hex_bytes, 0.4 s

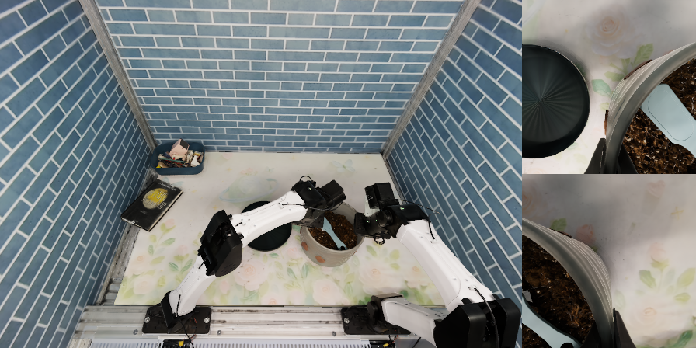R 351 737 376, 4 94 34, 98 2 -18, 11. L 163 741 413, 10 94 34, 98 -3 -20, 10. Camera 889, 1 77 64, 100 -2 0

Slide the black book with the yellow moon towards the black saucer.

7FB7F17FC8197FB82F54F7E98217FF7D27DC7FF56A
